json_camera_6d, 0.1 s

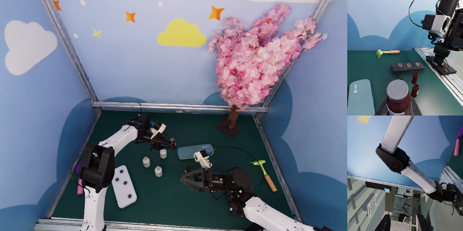R 38 230 580, -99 -11 -7, -12 58 81, 31. L -11 138 766, 95 26 -15, -28 59 -76, 25. Camera 860, 0 -68 -73
{"right": {"position": [0.038, 0.230, 0.580], "rotation": [0.053, -0.810, 0.584, -0.118, 0.575, 0.809], "gripper": 0.031}, "left": {"position": [-0.011, 0.138, 0.766], "rotation": [0.113, -0.766, -0.633, -0.277, 0.588, -0.760], "gripper": 0.025}}

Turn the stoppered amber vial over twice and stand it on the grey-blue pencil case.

{"right": {"position": [0.038, 0.230, 0.580], "rotation": [0.053, -0.810, 0.583, -0.118, 0.575, 0.810], "gripper": 0.032}, "left": {"position": [-0.011, 0.137, 0.766], "rotation": [0.236, -0.958, -0.165, -0.184, 0.123, -0.975], "gripper": 0.000}}
